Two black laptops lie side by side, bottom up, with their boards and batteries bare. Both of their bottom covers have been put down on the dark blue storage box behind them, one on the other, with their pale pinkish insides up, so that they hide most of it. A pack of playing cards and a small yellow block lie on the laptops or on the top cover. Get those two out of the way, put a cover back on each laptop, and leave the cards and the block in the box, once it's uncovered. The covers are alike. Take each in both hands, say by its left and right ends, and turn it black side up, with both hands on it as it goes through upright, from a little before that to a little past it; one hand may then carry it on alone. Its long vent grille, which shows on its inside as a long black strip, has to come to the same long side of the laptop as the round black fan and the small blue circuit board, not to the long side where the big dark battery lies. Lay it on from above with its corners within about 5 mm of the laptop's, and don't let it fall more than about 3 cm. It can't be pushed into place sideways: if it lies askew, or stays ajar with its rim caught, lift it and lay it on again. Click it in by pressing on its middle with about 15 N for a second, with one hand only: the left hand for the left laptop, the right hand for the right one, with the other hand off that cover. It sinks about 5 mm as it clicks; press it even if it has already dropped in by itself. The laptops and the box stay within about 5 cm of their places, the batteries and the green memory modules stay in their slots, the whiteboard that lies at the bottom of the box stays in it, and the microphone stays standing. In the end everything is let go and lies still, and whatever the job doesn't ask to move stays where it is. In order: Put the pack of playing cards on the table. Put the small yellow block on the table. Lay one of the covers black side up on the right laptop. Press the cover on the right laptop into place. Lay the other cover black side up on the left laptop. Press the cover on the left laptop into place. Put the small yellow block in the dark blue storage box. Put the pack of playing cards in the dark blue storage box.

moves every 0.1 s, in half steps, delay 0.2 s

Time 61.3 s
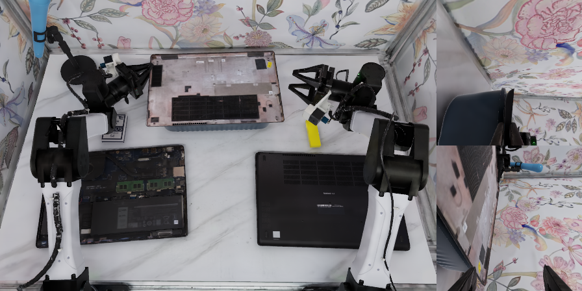C564 R550680388405499533501400499058 L448695405572502570500400502006

L494466500
L494450500
L494434502
L500426494502506498494
L507424484502510498494
L509440484502510496494
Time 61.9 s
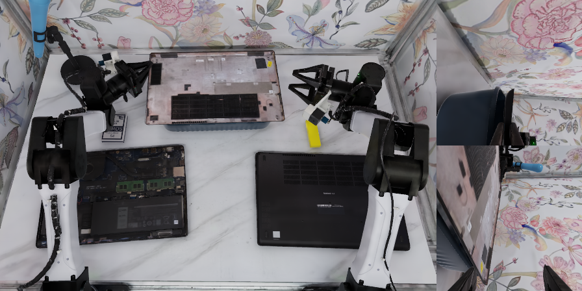C564 R550680388405499533501400499059 L448690405571504570502400503006

L507460488502508496494
L504476494500506496494
L502484496498504496494
L502482496500504496494
L500478496502504496494
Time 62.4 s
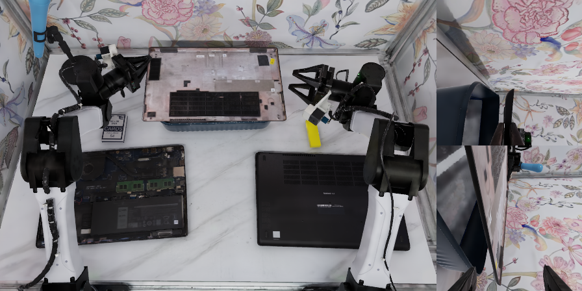C564 R550680388405499533501400499059 L449685403573504568503400503006

L502478498502504496494
L502478498
L500480500
L500482502
L498486502
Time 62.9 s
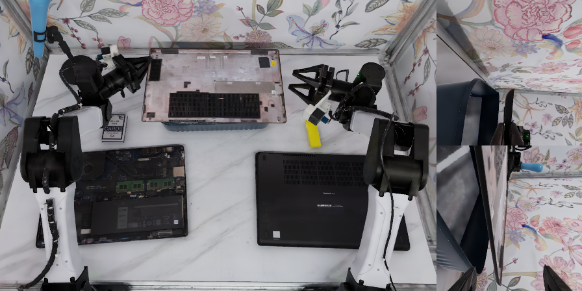C564 R550680388405499533501400499059 L449685403575504567502400504006

L498490504
L498492504
L498494504
L498494504
L498494502
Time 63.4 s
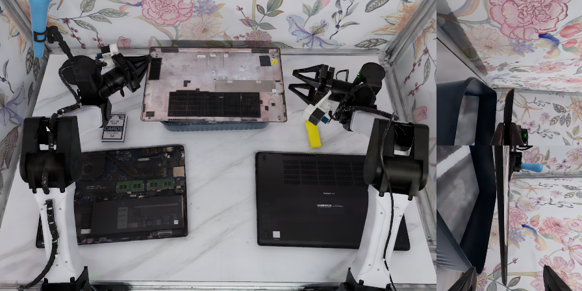C564 R550680388405499533501400499059 L449684403575503566501400504006

L498496502
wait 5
R488504497 L506500502
R480506495500498500500 L512500501
R476510493 L516500501
R478510493 L514502501
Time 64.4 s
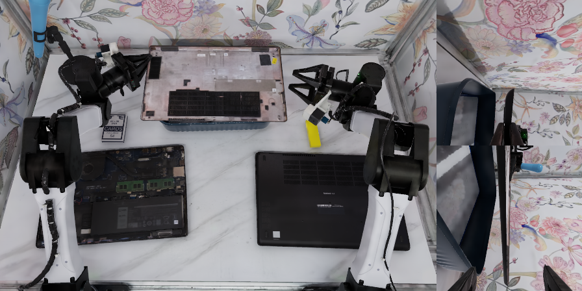C564 R550680388405499532501400499059 L449683403575502566501400502006

R480510493496498502500 L512502503
R484508495496496502500 L516502501
R482508495496494502500 L520502501
R480512495496492500500 L522502501
R478512495496492500500 L524502501
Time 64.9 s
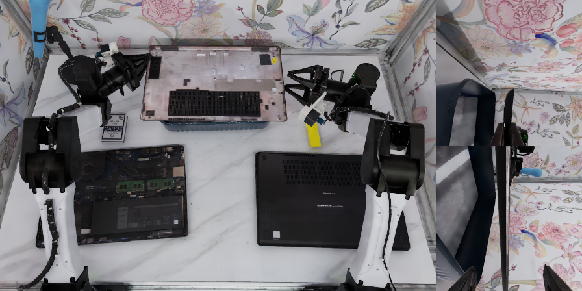C564 R546680387405498530501400498059 L450683403575502567501400502006

R484512497496494500500 L520502501
R490512498496496500500 L514502501
R496512498 L510502502
R496512498 L510502502
R496510498 L510502502
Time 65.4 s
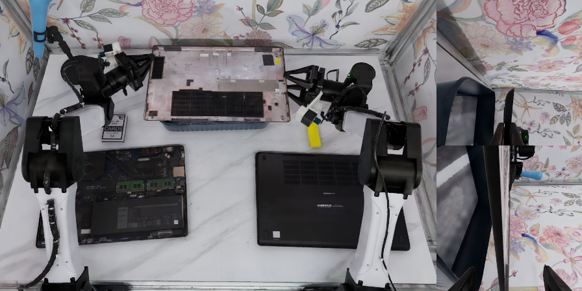C564 R544680386404498528501400499059 L452683403575502566501400502006

R496510498 L508502500
R498510498 L504502500
R498508500
R498506500
R498506500
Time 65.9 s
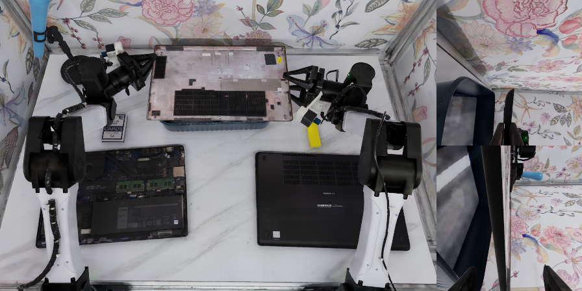C564 R544681386404499528501400500059 L453683403575502567501400502006

R500508500
R500508500
R500506500
hold
hold
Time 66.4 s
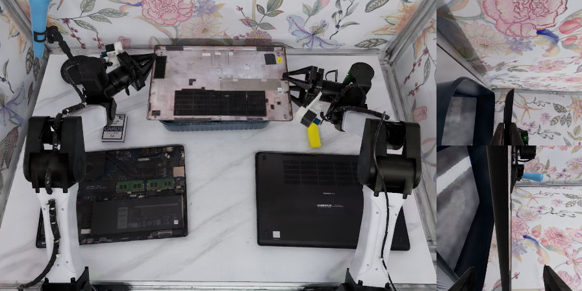C564 R543681386404499527501400500059 L453683403574502567501400502006

hold
R502500500500500500460
R500500500500500500460
R500500500500500500460
R500500500500500500480
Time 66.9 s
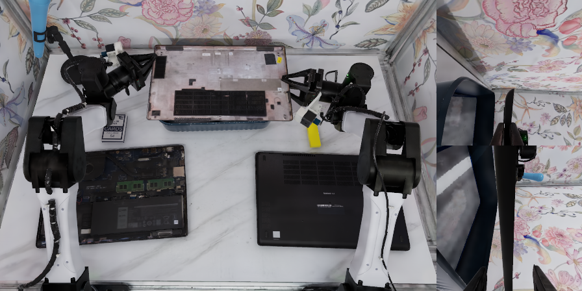C564 R543681386404499527501400500020 L453683403574502567501400502006

R500500500500500500495
R500500500500500500495
R500500500500500500495
R497494478494500500495 L497502478492500500494
R494488456486500501495 L494502454486500499494
R492480426478500501495 L492502424476500501494
R488458409476500501495 L490488409474500499494
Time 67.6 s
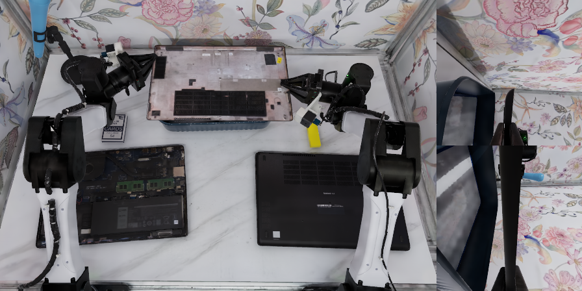C564 R543684384404500527502400504006 L453684401574505567502400505006

R487444395472500499495 L489478395470500497494
R485444387470500499495 L488482385468500496494
R484454375462500500495 L486496371460500496494
R482464367456500500495 L485510363454500498494
R481472363448500499495 L485522355446500497494
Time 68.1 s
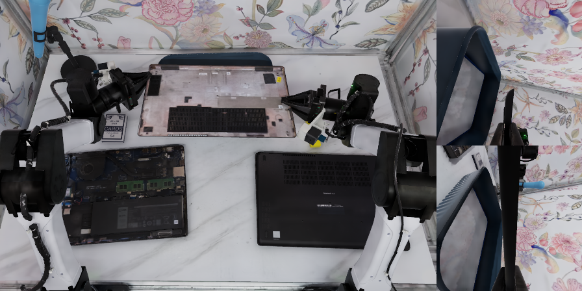C564 R541675364404504526502402521006 L451678380574517565503403522006

R479474361444500499495 L483528351442500497494
R479480365434500499495 L483542349432500497494
R478490371422502498495 L483558349420500496494
R480500385412502500495 L485574355410500496494
R481510393404502499495 L487586355402500495494
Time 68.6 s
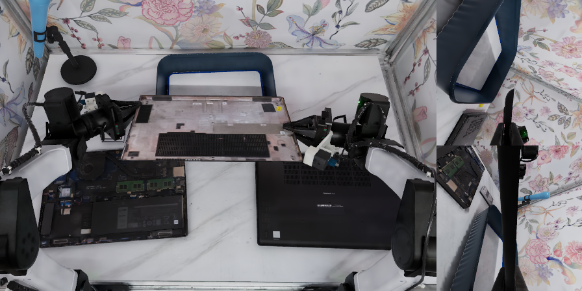C564 R538667341403510523502412547006 L447674354573535559503413548006

R483516403400502497495 L489590357398500495494
R484514411400502497495 L491586357396500495494
R486504419402502497495 L491568361398498497494
R488496425404500497495 L493552363400498497494
R487494427404500497495 L493542361400498497494
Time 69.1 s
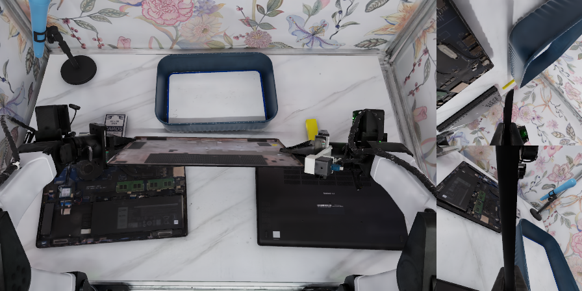C564 R535670326403520515502446584006 L444682334573559535503447585006

R487496427402500497495 L493540357398498495494
R487506429398500497495 L491542355396498497494
R487510433396500497495 L493540353392498495494
R489512443398498497495 L493532359394496497494
R489510447400498497495 L494524366396496497494
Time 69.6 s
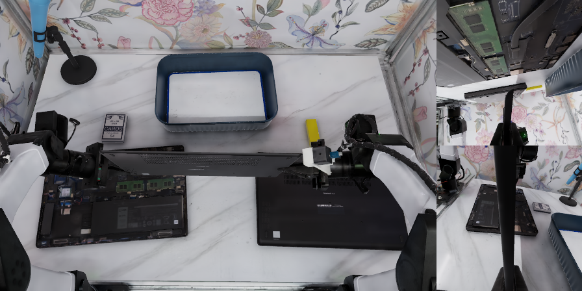C564 R533670317403524505501485599006 L442684319572569508502486599006

R490510455404498497495 L496514376402496495494
R492508458408498496495 L498508384406496495494
R492504462416498496495 L499500396414496496494
R494500464422498496495 L501496404420496496494
R498496468438500495495 L502494422436496495494
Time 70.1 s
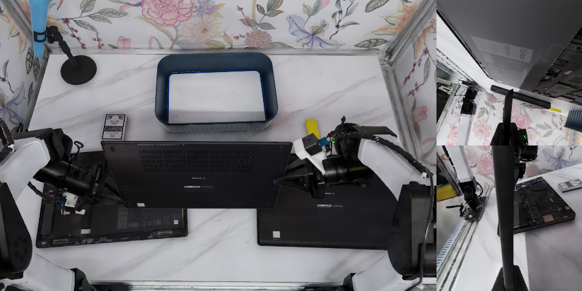C564 R531675311403524491499530595006 L440688305572566479500531595006

R499492470452500496495 L503494436450496494494
R499488474462500496495 L505494448460496494494
R501488476466500496495 L506496454462498494494
R501490478468500496495 L506496456464498494494
R501490478468500496495 L506496458466498494494
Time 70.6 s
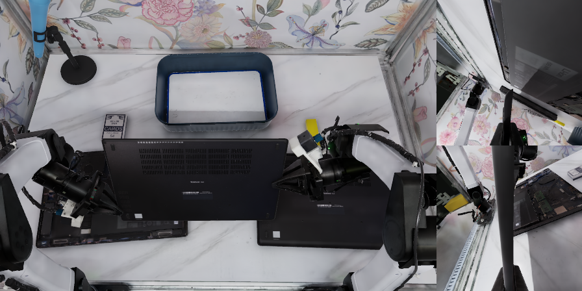C564 R530677309403522487498545589006 L439689300572562469499546589006

R501490482472500497495 L506496464470498495494
R501490486480500499495 L503494474480498497494
R500492490488502499495 L501494486486498499494
R498492494 L500496494492498500494
R500494498
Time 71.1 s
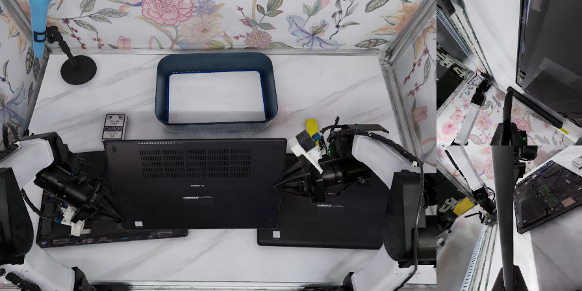C564 R530676306404523483499557582006 L440689295574556461500557582006

R500496498
R500496498
R500496500
R500496500
L500500504
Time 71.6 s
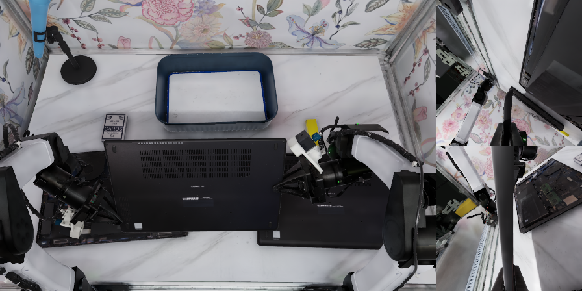C564 R530676306404522483499559581006 L440689294574555460500559581006

L500502504
L500502506
L500502506
L500502506
L500502506
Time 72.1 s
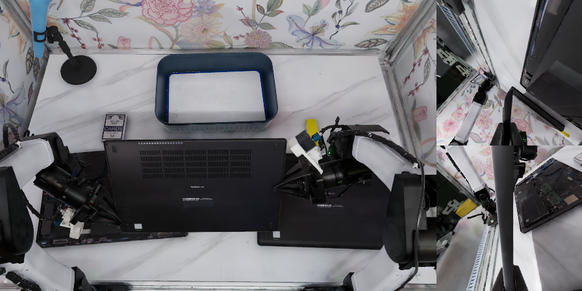C564 R530676305404523483500559581006 L440688294574554460500560580006

L500502504
L500502504
L502502504
L500502504
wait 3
L502500502500498500534
L500500502500498500534
L502496498502502498524
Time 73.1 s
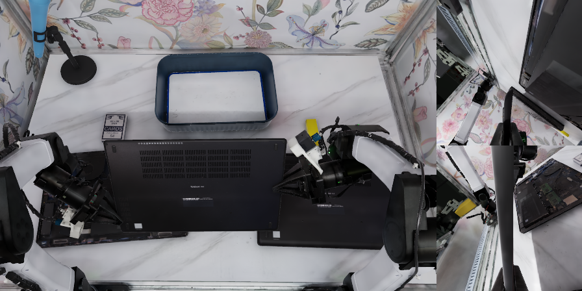C564 R530676306404523483500558581006 L440689295574555461499559581011

L504492490502508496500
L505492488502510496500
L505492488502508496500
L466488500518506495500
L429484513534504496500
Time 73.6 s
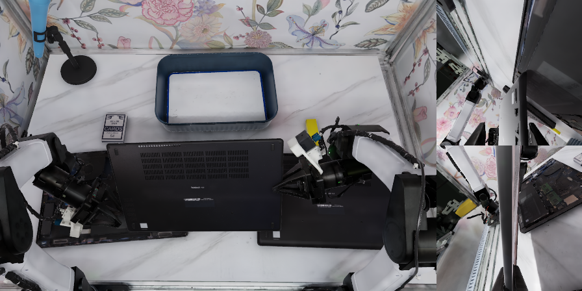C564 R530675305404523483500559581005 L439690296574556464495559581039

R492496500496506502496 L393480523554512501500
R484494499488510501496 L377480524570524507500
R478492501482516503496 L385480518579546518500
R476490509480518503496 L397482513581562528500
R475492517478520505496 L409482510580572536494
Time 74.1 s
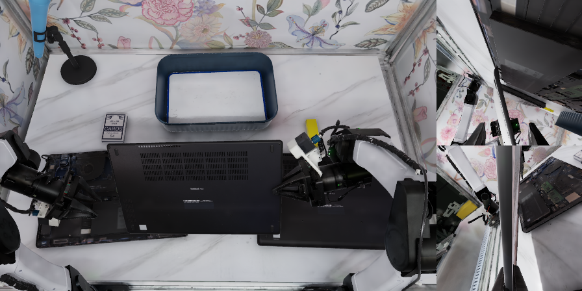C564 R529675303404523485503563578005 L421686302574566483497528596039

R477490523480520507496 L411484510578578542494
R475488527480520509496 L407486516576582548493
R474482531481520511496 L399488523573582554500
R468474535483520513496 L392490531571584562494
R464468538485520515496 L388488535569586567500
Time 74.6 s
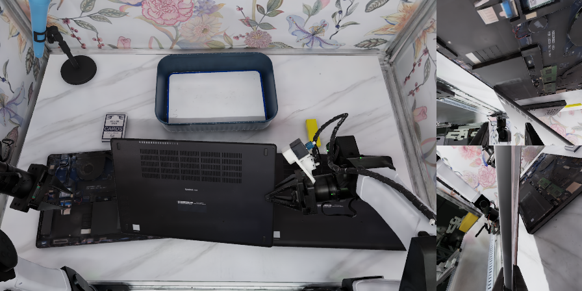C564 R525676299403523492513576564005 L407680303552585493537485592031

R450460544481520515496 L384486540563586573494
R436456545475522517496 L378482546560586579500
R399456557467512516496 L371478552552586587494
R366454572459504518496 L367474554548586592500
R342456588455492518496 L398482543533562572500
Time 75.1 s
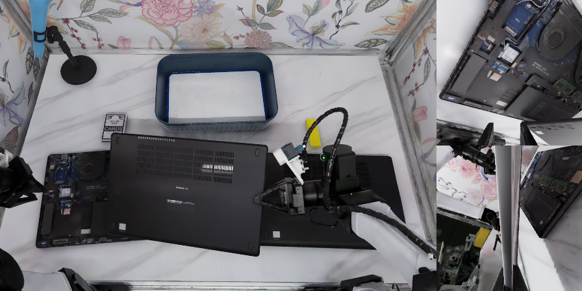C564 R517676298402518494514589543005 L392677306519598510582478554022

R325460598453484518496 L428492531520538549500
R333446602465484518496 L451496526513518531500
R359436593479488519496 L463498520511508523500
R390438577487492519496 L467498516509504518500
R405450563491492518496 L469496517509502516500
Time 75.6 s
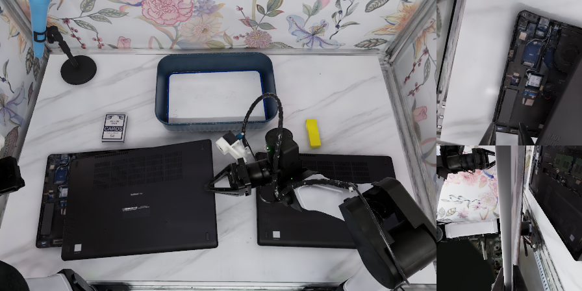C564 R488677308405510471510599504005 L384676308500598519596495529021

R440462543499496514496 L473494517509500514500
R465466526507500514496 L481494515508500510500
R483466521515506515496 L490496510506500506500
R487468523521508515496 L496498506
R487470527523510515496
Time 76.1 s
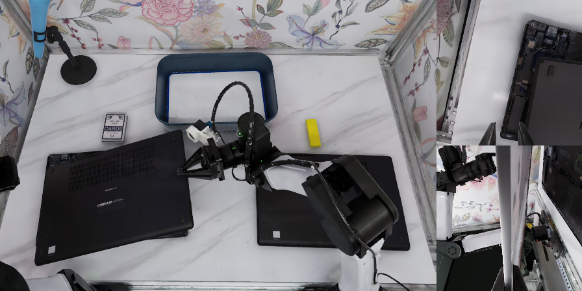C564 R478674312407505463509599490005 L381676310493597522596500528021

R487472527523510515496
R487474525523510515496
R491478522519510513496
R493482516517508511496
R496482510515506511496
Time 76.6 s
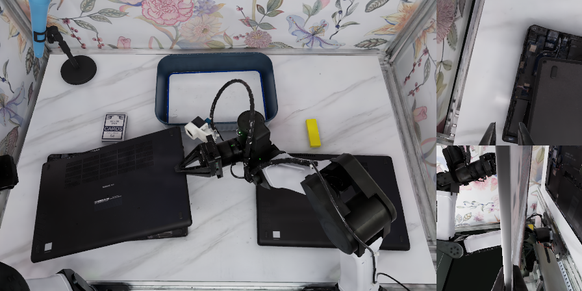C564 R477673314407504464507600493005 L381676310493597523596501528021

R498484504512502509496
R500490502508500506496
R500494500
hold
hold
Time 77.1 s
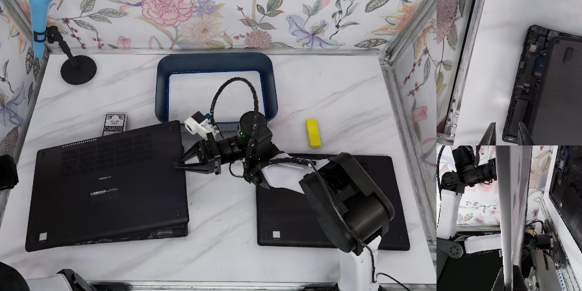C564 R476671315406502467502600500005 L381676310493597523596501528021

hold
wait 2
R494528502500502498496
R488552503500504498496
R490548504
R488550503500506500496
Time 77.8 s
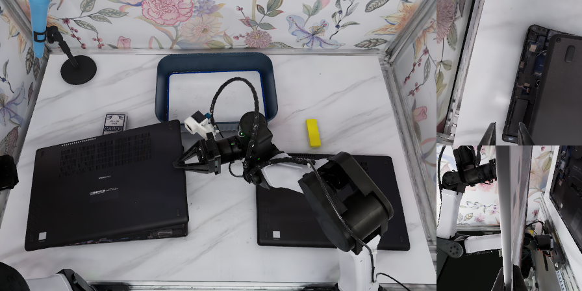C564 R475674316406502467502600500005 L381676310493597523596501528021

R488538503504506502496
R490536504506508504496
R492528502504506502496
R494522502504506502496
R496518500504504502496
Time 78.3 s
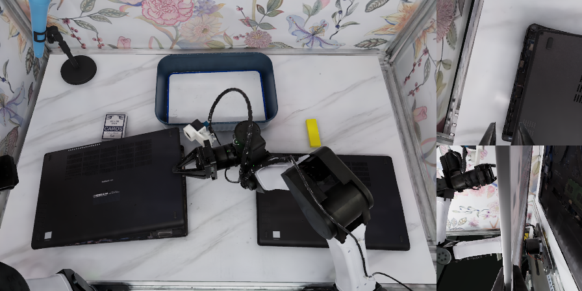C564 R473683317405502469503600498005 L381676310493597522596501528021

R498520500
R498522498
R498520498
R496518498
R496518498
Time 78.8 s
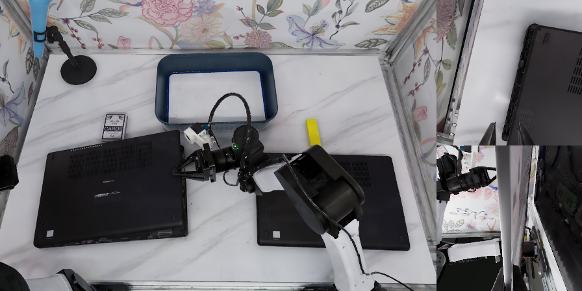C564 R473687317404502471503600499005 L381676310493597522596501528021

R496514500
R498506500
hold
hold
hold
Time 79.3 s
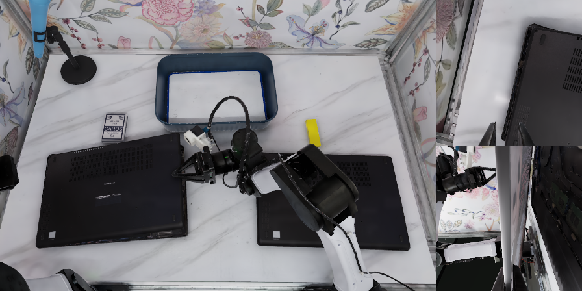C564 R472690317404502471503600499005 L381676310493597522596501527021

hold
hold
hold
hold
hold
hold
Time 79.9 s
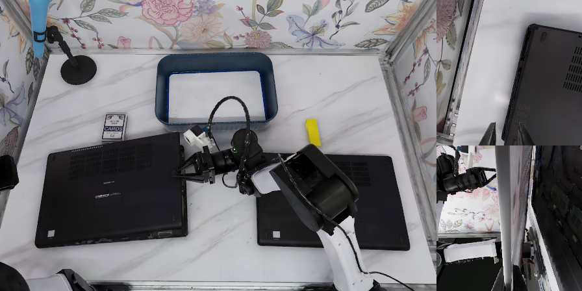C564 R472690317404502472502600500005 L381676310493597522596501527021

R498498498500502500496
R494496498
R494496498
R498496498
R500496500
R502496500
R502496500
R502496500
R502496500
R502496500
R502496500
R500496500
R500496498
R500496498
R500496500
R500496500
R500496500
R500496500
R500494500
R500496500
R500494500
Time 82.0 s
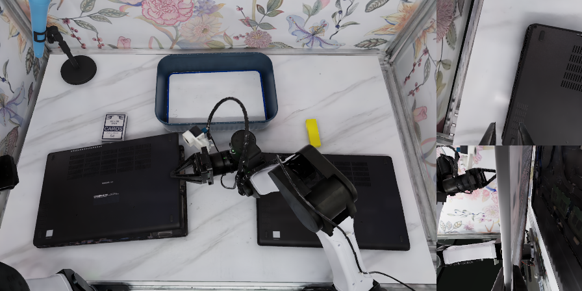C564 R471690317404502472503600499005 L381676310493597522596501528021

R500494500
hold
hold
hold
hold
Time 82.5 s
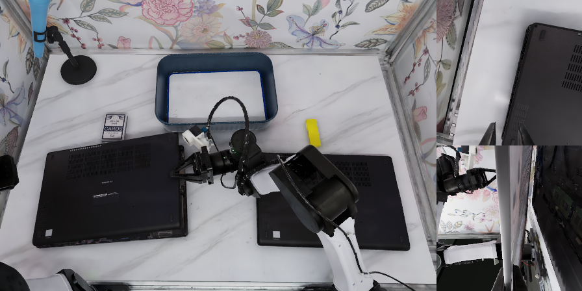C564 R471689317404502472502600500005 L381676310493597522596501528021

hold
R502508500498500500508 L528504501496508500500
R506512500 L558508503490518500500
R506512498 L558508499490516500500
R504516498 L564506495488518499495
R502516500 L567508491486518501495
R502516500 L551506490486514503495
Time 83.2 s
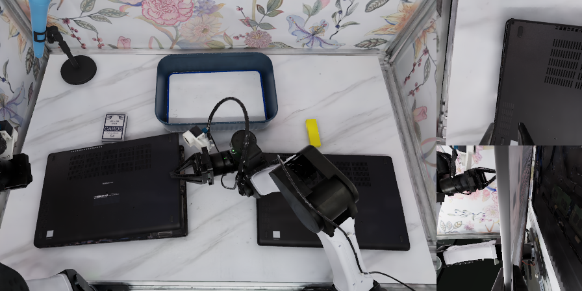C564 R471690316404502472503600499005 L389677311497598520598499518019

R502524500500498492500 L560510493486516503495
R504532500501498480500 L563510491484516503495
R504532500499498480500 L549510490486512503500
R504534500495498472500 L557510491484516503500
R506550500492500462500 L561514491484516503500
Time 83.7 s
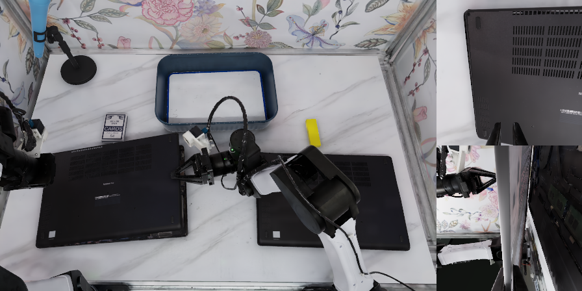C564 R472690316404506472505600504006 L404678312500599513600499503011

R506550500492500466500 L546512492484512503500
R506554500492502462500 L554518493484516503495
R506562498490502455500 L558520495482516503495
R506564498490502455508 L566528497482516503495
R510564498490502455500 L566536497484514503500
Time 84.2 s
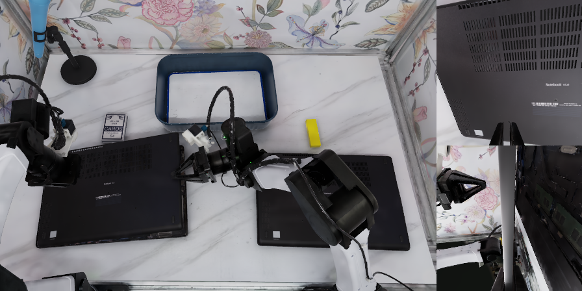C564 R472692317406520472519598506006 L414679312501600507600499493005

R512568495490504461500 L536528498490506504500
R514576493490504467508 L524534497494502504500
R512580493489506471500 L520540499496500504500
R510576494489506473508 L518540503
R510576494489506477500 L518538505
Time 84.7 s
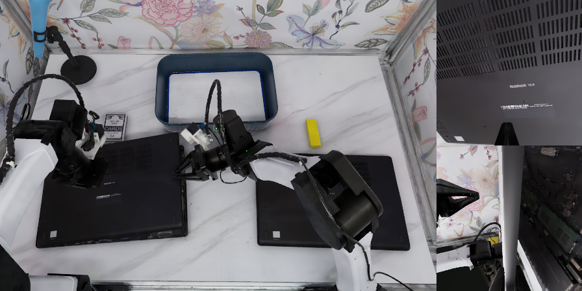C564 R473694317410532472531595507009 L425685312502600500599498484000

R510580496489506477500 L512534509
R510580496489504479500 L510532506
R510582496489506479500 L508528506
R510586496487506479500 L506524506
R510590496487506479500 L506524504
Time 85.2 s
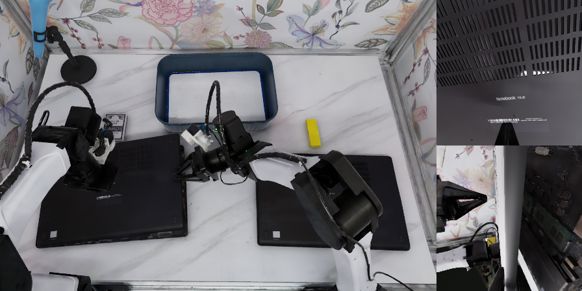C564 R473694317410533472532594509009 L428690312502600500599498484000

R510592496487506479500 L506526502
R510594494487506479500 L508526502
R510590494487506479508 L504520502
R510586494487506479500 L502516504
R512584495487506479500 L498512502
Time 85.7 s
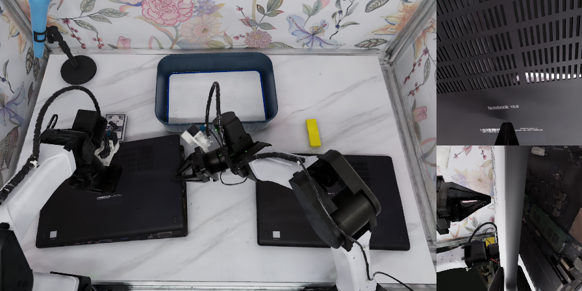C564 R473696317410533472532594509010 L430693312502600500599498484000

R510582494489506479500 L498510500
R510582494487506479500 L498510498
R510582494487506479500 L498510498496500504500
R510574494489506481500 L498510498
R508556494489504483508 L498506500
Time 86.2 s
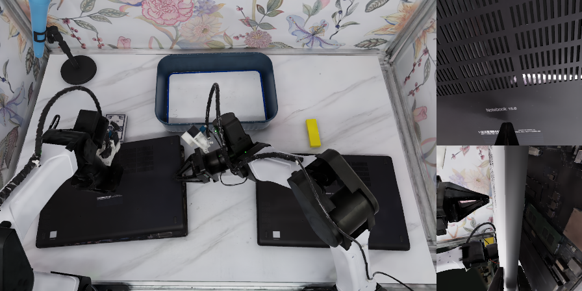C564 R473699317411535472534594508011 L430694312502600500599498485000

R506538494491504488500
R504524494492504490508
R502512494492502494500
R502510494492502494500
R502508496492502496500
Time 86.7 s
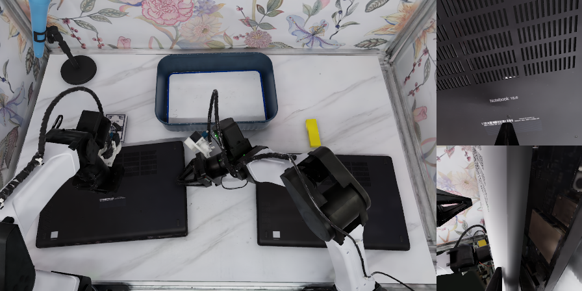C564 R474705317412538472538592506013 L430695312501600499599499485000

R502508496494502496500
R502506496494502496514
R502506496494502496507
R500492496496498504500
R502490496496496506500
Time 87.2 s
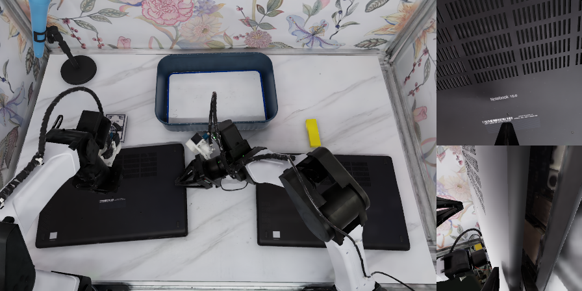C564 R474708317413542474543590504023 L430695312500600499599499485000

R500488496498496508500
R500488496498496508500
R500488496498496506500
R512488497500496506500
R524486497500496506500
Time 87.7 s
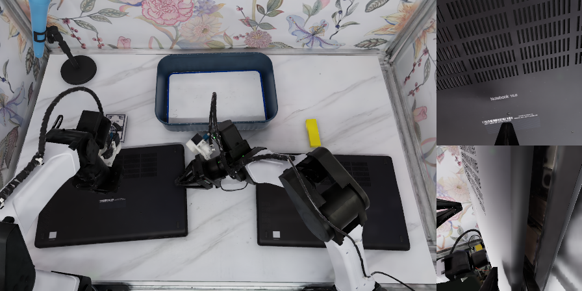C564 R474708317413543474544590503020 L430695312500600499599499485000

R538482496500494506500
R550478498500496504500
R554464503500498502505 L500514500
R554456503500500502505 L500528500
R536452502 L500530500
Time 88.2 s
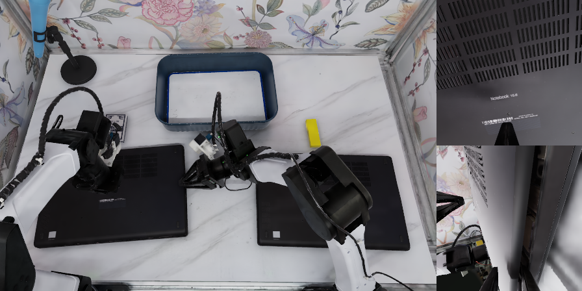C564 R479708317413541472543590502022 L430695312500600499599499485000

R518430505512496511500 L500532496
R506418508515494515500 L500526500
R506416510517494515500 L500526500
R507420512515494517500 L500524498
R503424514515494517500 L498520498
